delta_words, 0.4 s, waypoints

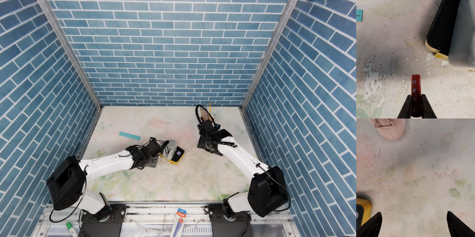R 191 747 432, 17 90 39, 92 -1 -38, 87. L -146 811 387, 3 89 45, 98 7 -19, 13. Camera 899, 1 76 65, 100 -1 0

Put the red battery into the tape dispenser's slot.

R right 0 tipaway 0 open 1 L right 59 up 59 away 28 tipnear 13 cw 8 tipleft 2 close 13
